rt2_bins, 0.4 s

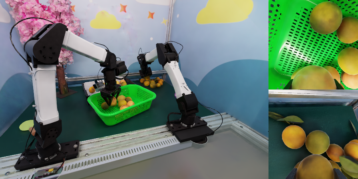R 592 -318 88, 57 -39 -73, -23 -92 31, 48. L 208 42 94, 13 -2 -99, 72 -69 11, 51. Camera -402 90 432, 88 -26 -40, -28 -96 0

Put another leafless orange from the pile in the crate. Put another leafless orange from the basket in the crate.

0 112 171 140 140 138 162 141 158 152 153 144 121 128 133
